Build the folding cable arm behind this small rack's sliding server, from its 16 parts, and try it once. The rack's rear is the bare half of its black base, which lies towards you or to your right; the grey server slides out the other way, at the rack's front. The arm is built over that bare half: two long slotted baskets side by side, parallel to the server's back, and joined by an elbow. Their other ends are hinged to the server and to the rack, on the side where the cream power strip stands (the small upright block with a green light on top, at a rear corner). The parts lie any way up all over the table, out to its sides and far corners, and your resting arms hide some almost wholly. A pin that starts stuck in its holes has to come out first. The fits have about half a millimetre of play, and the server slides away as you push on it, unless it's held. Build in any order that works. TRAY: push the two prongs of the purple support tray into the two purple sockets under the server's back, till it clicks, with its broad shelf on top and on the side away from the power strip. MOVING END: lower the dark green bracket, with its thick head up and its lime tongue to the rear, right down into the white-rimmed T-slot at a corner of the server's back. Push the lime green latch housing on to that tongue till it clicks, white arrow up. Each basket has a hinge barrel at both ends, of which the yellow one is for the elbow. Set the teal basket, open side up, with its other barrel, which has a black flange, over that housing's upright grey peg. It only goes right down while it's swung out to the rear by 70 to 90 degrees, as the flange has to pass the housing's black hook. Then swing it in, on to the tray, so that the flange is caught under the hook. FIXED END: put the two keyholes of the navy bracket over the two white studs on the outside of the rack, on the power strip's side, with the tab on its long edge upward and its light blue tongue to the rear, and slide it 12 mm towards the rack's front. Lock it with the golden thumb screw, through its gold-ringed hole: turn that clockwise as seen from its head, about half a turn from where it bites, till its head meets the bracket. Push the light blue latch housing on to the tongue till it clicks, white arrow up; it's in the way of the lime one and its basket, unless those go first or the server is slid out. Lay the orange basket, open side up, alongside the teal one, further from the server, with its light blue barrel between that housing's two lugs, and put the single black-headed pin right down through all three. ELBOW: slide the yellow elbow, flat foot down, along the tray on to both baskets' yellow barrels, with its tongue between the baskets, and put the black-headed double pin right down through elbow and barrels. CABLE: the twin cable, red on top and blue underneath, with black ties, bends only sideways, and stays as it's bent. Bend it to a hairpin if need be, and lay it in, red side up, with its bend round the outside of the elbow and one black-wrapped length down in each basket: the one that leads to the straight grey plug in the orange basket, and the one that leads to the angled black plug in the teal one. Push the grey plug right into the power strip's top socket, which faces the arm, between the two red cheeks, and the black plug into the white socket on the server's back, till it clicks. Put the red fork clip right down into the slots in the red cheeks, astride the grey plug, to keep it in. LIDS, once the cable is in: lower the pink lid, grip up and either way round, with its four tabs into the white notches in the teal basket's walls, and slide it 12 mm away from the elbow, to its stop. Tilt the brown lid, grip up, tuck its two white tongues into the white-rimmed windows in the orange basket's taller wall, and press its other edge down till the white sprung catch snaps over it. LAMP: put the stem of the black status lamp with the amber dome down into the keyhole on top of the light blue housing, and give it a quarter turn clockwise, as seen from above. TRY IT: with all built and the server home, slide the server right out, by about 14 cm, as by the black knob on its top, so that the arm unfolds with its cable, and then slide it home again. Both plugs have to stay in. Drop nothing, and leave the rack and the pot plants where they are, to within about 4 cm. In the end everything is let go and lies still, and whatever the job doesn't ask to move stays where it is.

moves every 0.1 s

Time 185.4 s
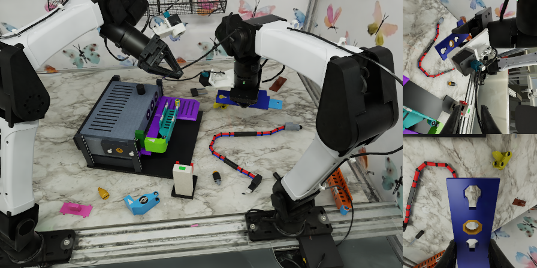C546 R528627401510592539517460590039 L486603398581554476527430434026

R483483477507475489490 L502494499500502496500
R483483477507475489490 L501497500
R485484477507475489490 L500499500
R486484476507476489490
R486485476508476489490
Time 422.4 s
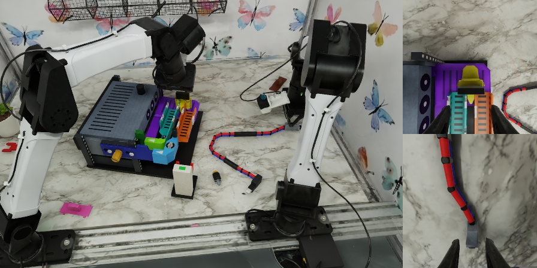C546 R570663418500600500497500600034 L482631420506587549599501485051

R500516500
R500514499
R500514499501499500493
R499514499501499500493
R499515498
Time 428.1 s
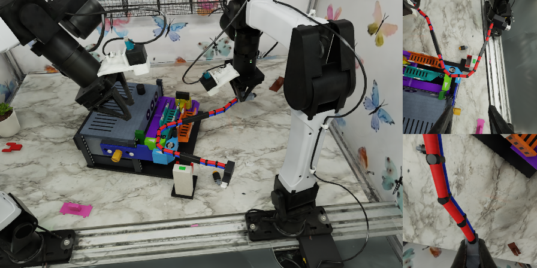C546 R525628405500600501461499592014 L463599362557582498504495400045

R483489508501496501490 L542494485498512493500
R491491502 L545492495497508494500
R497492498 L546491503497506495500
R498492498 L540507502498509493495
R497492499 L532521498499513492495
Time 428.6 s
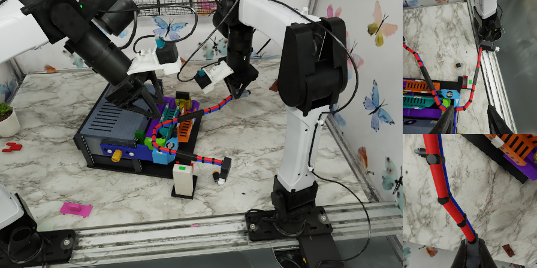C546 R522627406500600500459500591014 L479598361562578492492496400041

R497493500 L524529495499514492500
R497494500 L517530493500514492500
R499496500 L512526493500513492500
R499498499 L508522492501512492500
L506515492501510492500
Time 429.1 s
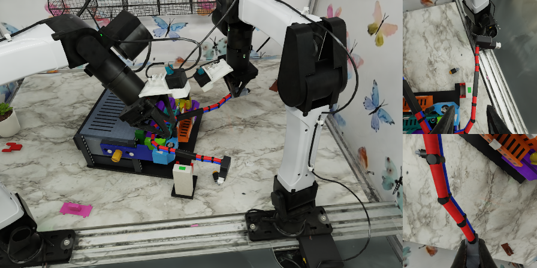C546 R522626406500600501459499591014 L483610360563576484479497402040

L504509493501509492500
L502505493501508492500
L501504493500507493500
L500505492500506493500
L500506492499506494500
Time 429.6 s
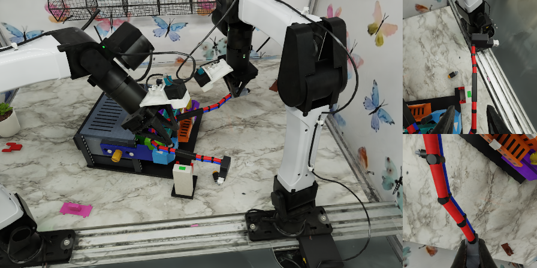C546 R522626406500600501459499591014 L484614358565573481473500404040

L500506493499506495500
L500503494499505495500
L499501495499504496500
L498501495498503497500
L498499495498502497500
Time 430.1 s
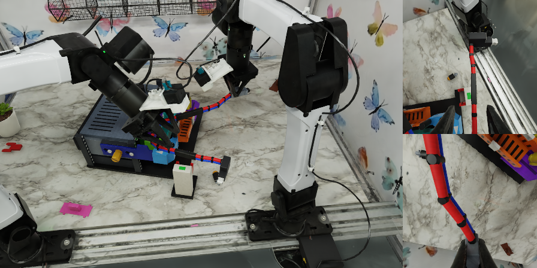C546 R522625406499600501459499591014 L484615358566572480470502405040

L498499495497502497500
L498499495497502497500
L498499496498501498500
L499499498
hold
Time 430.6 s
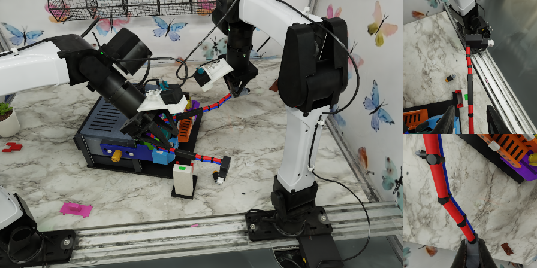C546 R522625406499600501459499591014 L484615357568570478469501405040

hold
hold
hold
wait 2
L507508498500500501489
L512514497500500501489
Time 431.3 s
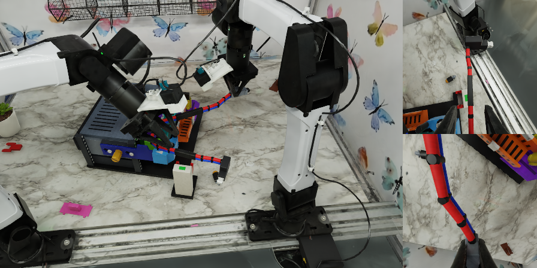C546 R522625406499600501459498591014 L484615357568570478469501405033

L515517496499500502493
L517518496
L517518498
L514519499500498503500
L512517500500498503500
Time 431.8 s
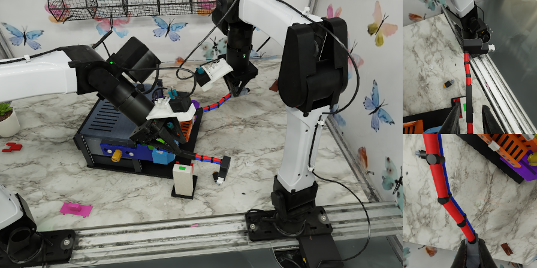C546 R522625406499600501459498591014 L488619355569569477468501405029

L511515500500498503494
L511515501500498503494
L511517500500498503500
L510517500500499503500
L508514500500499503500
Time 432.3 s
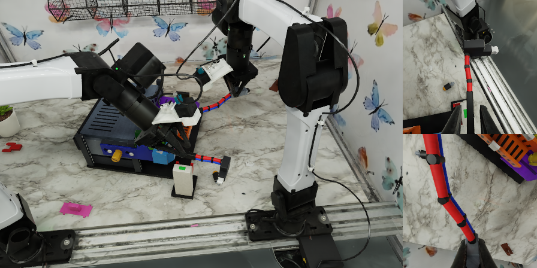C546 R522625406499600501459499591014 L491621354569569478468501405024

L506512501500499503500
L505510500500499504500
L504511500499499504500
L504511500499499504500
L503510500499499504500
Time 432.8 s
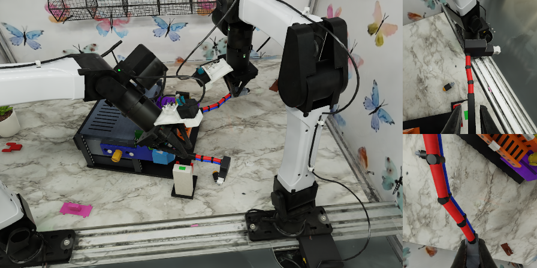C546 R522625406499600501459499591014 L491623355568569478468501405024

L503508500500499503500
L502503501
hold
hold
hold
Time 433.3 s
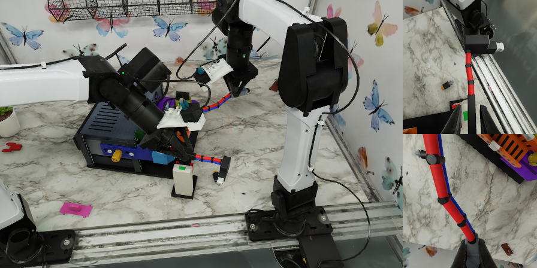C546 R522625406499600501459499591014 L492624355567571478469500405024

hold
L501498500
L501498500
L501498500
L501498500
L501498500
hold
L502498499
L503497498499500499500
L502498498
L502499499
L501500499499500500477
L501500499499500500477
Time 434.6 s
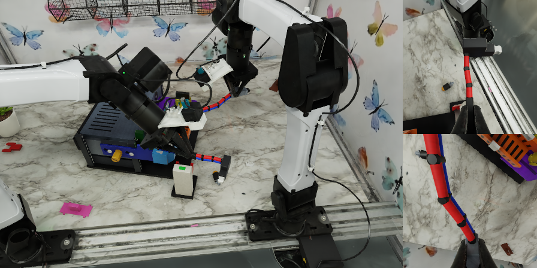C546 R522625406499600501459499591014 L493624354567571478469500405008

L500500499499500500492
L500500499499500500493
L500500499499500500493
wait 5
L502500503500496500493
L505500507500491500493
L506500511501487500493
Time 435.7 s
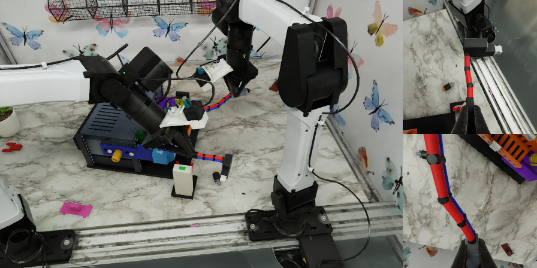C546 R522625406499600501459499591014 L494624355568571481473499404008

L506500513501485500493
L505501515501483500493
R501500502 L504501516501483500493
L503501517501482500493
R501500502 L501501517501482500493
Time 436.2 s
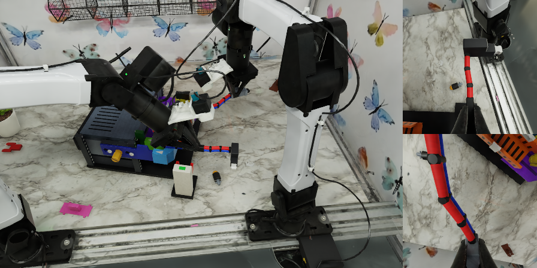C546 R522625406499600501459499591014 L497624360570571493491499400008

L500501517501482500493
L499501517501482500493
L498501517501481500493
L498501517501481500493
L497501517501481500493
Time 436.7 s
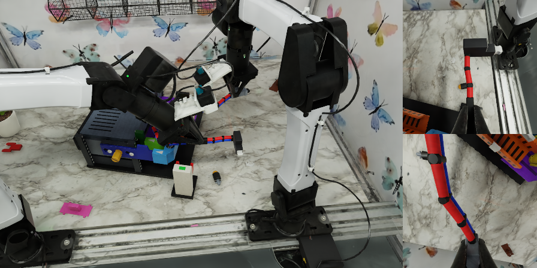C546 R522625406499600501459499591014 L498624365570571507510499401008

L496501517501481500493
L495502513501486500493
L495501513501487500493
L495501513501487500493
L495501512501487500493
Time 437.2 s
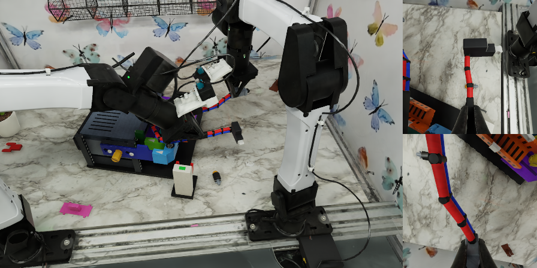C546 R522625406499600501459499591014 L498624369568571517525500403008

L495501512501487500493
L495502513501487500493
L495502513501487500493
L496502510502490500493
L497502507502493500493
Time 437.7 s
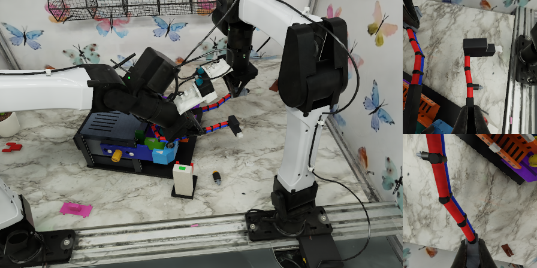C546 R521625406499600501459499591014 L497624372566571525536500407008

L497502505502495500493
L497502505502496500493
L497502504502497500493
L498501503
L498501502
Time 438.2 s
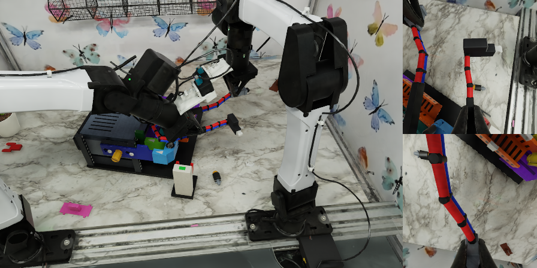C546 R522625407499600502459498591014 L497624373565571528539501408008

L498500500
hold
R500500498 L498500499
R500500498 L498500499
R500500498 L498499499
R500500498 L498499499
R500500498 L498499499
R500500498 L498500499
R500500498 L498500499
R500500498 L498499502500497500493
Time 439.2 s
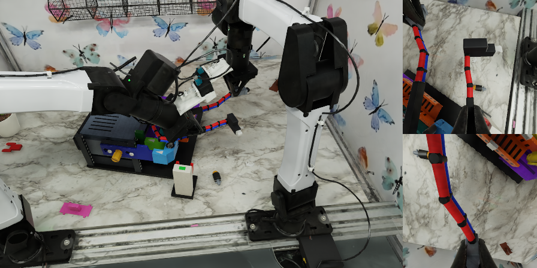C546 R522625407499600502459498591014 L497624373565571529540501408008

R500500498 L498499506500494500493
L498500507500492500493
L499500507500494500493
L499500505500495500493
L500500504500497500493
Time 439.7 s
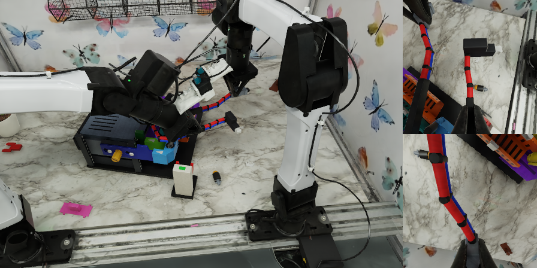C546 R522625407499600502459498591014 L496624374563571532545501410008

L500500504
L501500503
L501500503
L501500502
L501500502
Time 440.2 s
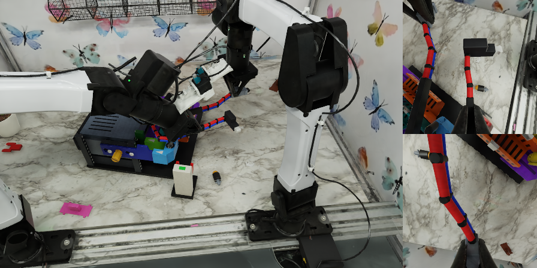C546 R522625406499600502459498591014 L496624374563571533546501411008

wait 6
L500500501
L500500500
L500500500500501500515
L500500500500501500515
L500500500500500500513
R499500502
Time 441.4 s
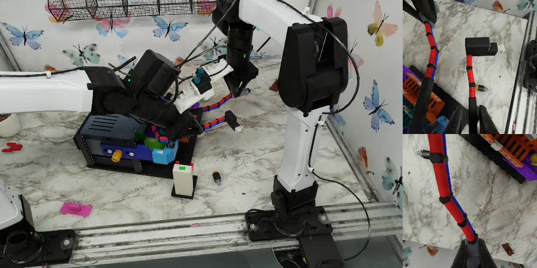C546 R522625406500600500459499591014 L496624374562571533546501411022

R499500503
R499500503
R498500502
R498500502
R498500502
R499500502
R499500502
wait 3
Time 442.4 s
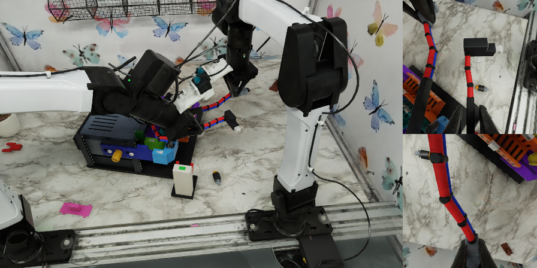C546 R522625406499600501459498591014 L496624374562571533546501411022

hold
L493492496
L486484492
L479477489
L475468487
L469472500503498500500
L465482513505497503500
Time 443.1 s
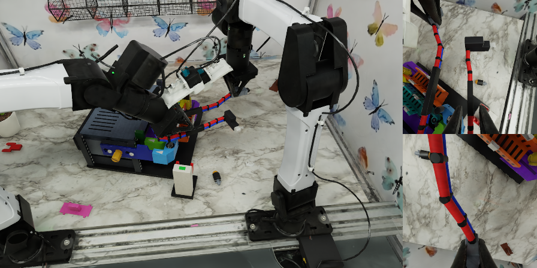C546 R522625406499600501459498591014 L490617372562570534547502412022

L464492523505495505500
L462497526505494507500
L461496524506495508500
L462494522506495507500
R502501490500506499490 L463494525506495507500
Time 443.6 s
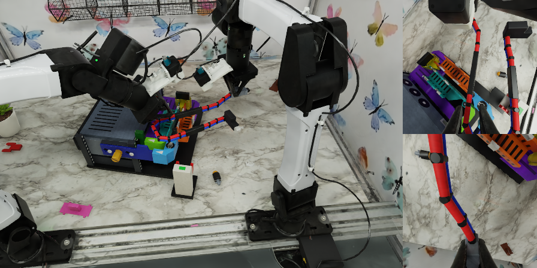C546 R522625406499600501459498591014 L477617383553574543553511416022

R504501481500512499490 L465495528506495507500
R505501475500516500490 L468496528506496507500
R506497471501518500490 L473499532506496507500
R505495471503520500490 L477503535505496508500
R504497473502520500490 L482507535504496508500
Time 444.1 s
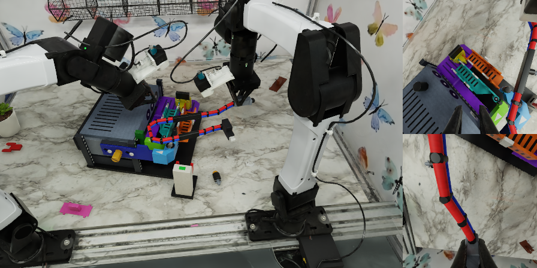C546 R524626397500600500476500597014 L466617396543574551558520421022

R504499473502520500490 L482510536503496508500
R505500473502521500490 L482511537503497508500
R506500473502520500490 L483508537503497507500
R505499473502521500490 L482508538504497507500
R505500473502522500490 L481509538504497506500
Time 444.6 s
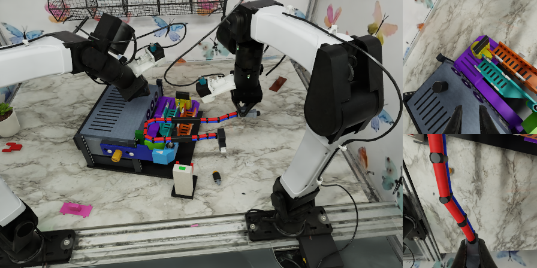C546 R525626386500600501499499600014 L459623410532578554559528424022

R505501474501521500490 L481508536504497506500
R505501472501523500490 L487504524503498504500
R503501470501526500490 L494499513503499502500
R501502469501529499490 L499496505
R499502470500530499490 L500495504
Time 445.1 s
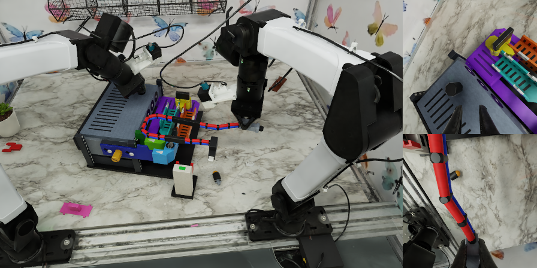C546 R525627376500600502526498596014 L455625417527579555559532426022

R497502475500532499490 L500495503
R496502478500532499490 L500495503
R494503481500533499490 L500496502
R492502482501533499490 L500496502
R490503485501533499490 L500497501
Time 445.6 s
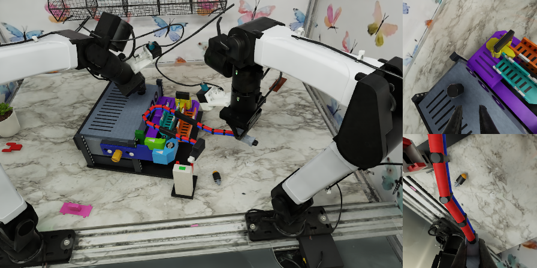C546 R521628368501600501557498582014 L456625418528578556559532426022

R489502487501533500490 L499498500
R487502491501534500490
R484503493501534500490
R479503498502533500490
R475502503502533500490
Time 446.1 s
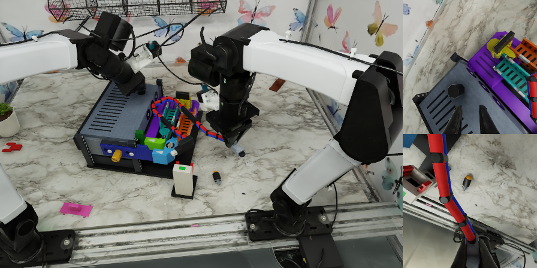C546 R515629363504600499583498556014 L456624418528578557559532426022

R470500510504533501490
R466498514505533502490
R465498516505533502490
R464498516505533502490
R475498513505524502490
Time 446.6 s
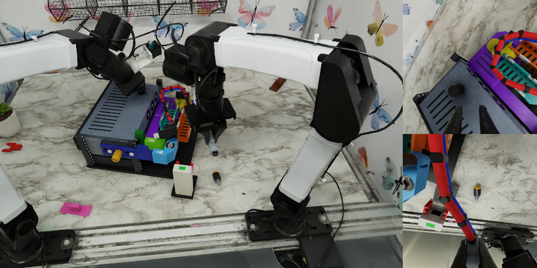C546 R503630367504600498597497523014 L456624418528578557560532426022

R477498512505522501490
R480498511504521501490
R478498512504520501490
R485498509504514501490
R487498508504512501490
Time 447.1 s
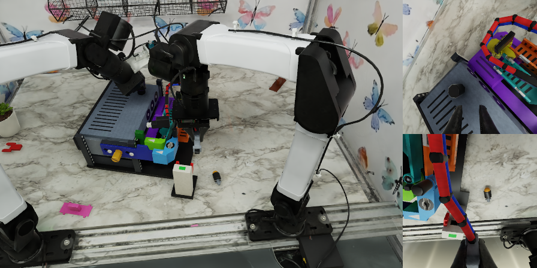C546 R496630369503600497600497502014 L455624418528577557560533427022

R488497508504511501490
R487497508504510500490
R488498508504510500490
R490498507504509500490 L500502500
R491498507504509500490
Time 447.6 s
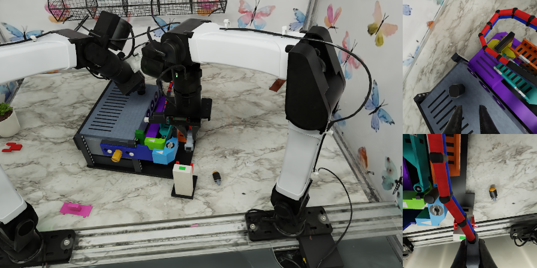C546 R492630370503600497599497490014 L455624418528577557560533427022

R491498507504508500490
R493498506504506500490
R495498505504504500490
R497498505504502500490
R498498505504501500490
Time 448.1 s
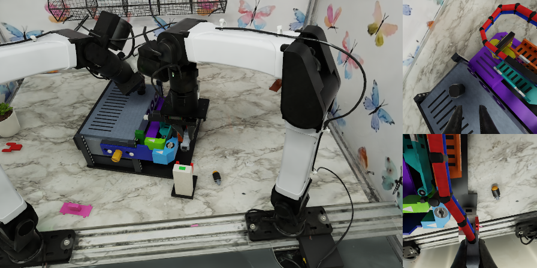C546 R490630371503600497599497485014 L455624418528577557560533427022

R498498505504501500490
R498498505504500500490
R498498505504500500490
R499498505504500500490
R501499504
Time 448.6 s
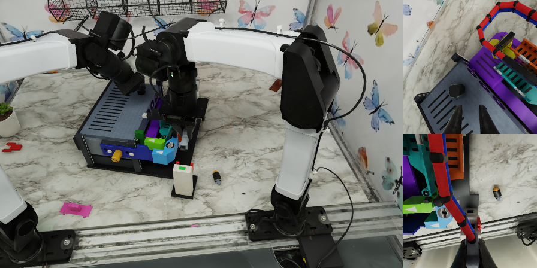C546 R489630371503600499599497484014 L455624418528577557560533427022

R501500503
R501500502
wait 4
R500499499499499501490
R499498500
hold
hold
R499503500
R499508500
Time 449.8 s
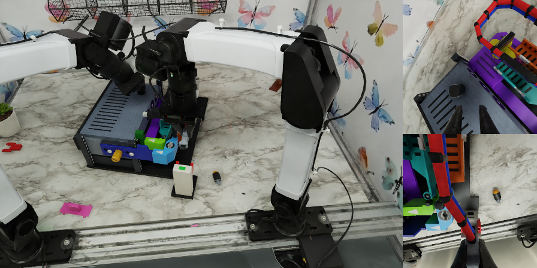C546 R489630372502600501599498484014 L455624418528577557560533427022

R499513500
R500517498
R500517498
R499515499
R499513499
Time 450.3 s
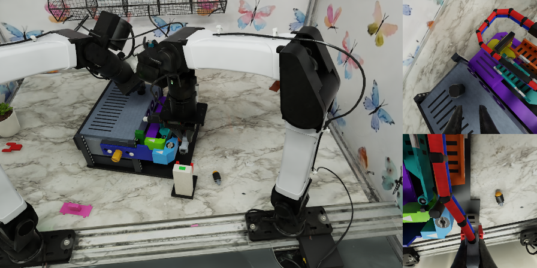C546 R489635372503600501599498484014 L455624418528577557560533427022

R500513499
R500513498
R501512498
R501510498
R501507499
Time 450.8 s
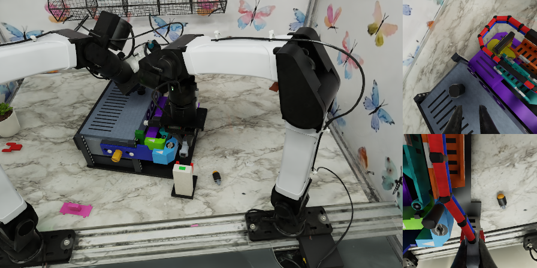C546 R489638372502600501599498484014 L455624418528577557560533427022

R501504498
R501503498
R501503497
R502503497
R502503497
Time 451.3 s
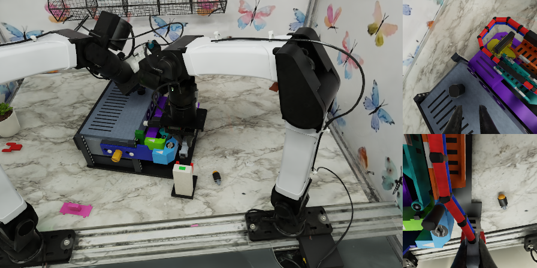C546 R489639372502600501599498485014 L455624418528577557560533427022

R501502498
hold
hold
hold
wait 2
R500504500
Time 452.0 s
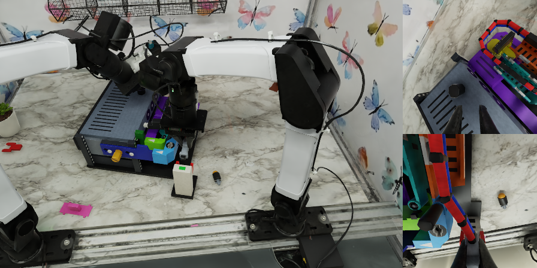C546 R489639372502600500599498485014 L455624418528577557560533427022

R500508500
R501511500
R500512501
R499512502
R498512502
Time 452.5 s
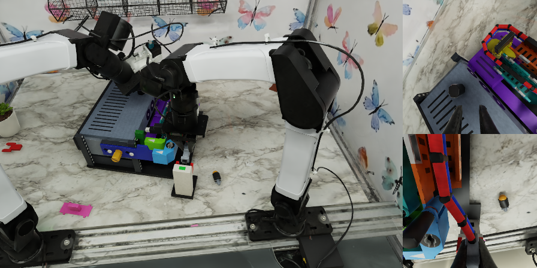C546 R489644371503600499599497485014 L455624418528577557560533427022

R498512502
R498511502
R498510502
R498510502
R499511501
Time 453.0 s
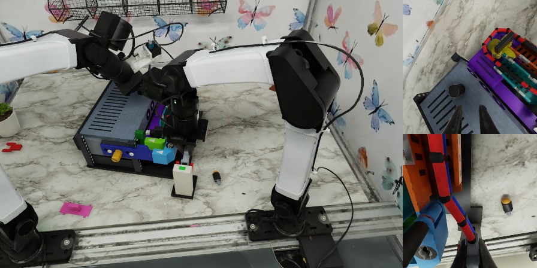C546 R489647371501600500599499485014 L455624418528577557560533427022

R499511501
R499509501
R499506501
R499505501
R500505500
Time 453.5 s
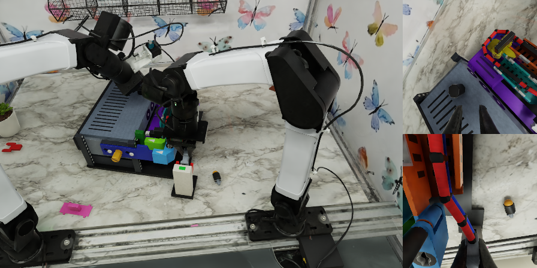C546 R489648372501600501599500485014 L455624418528577557560533427022

R501505500
R501505500
R501505500
R501503500
hold
hold
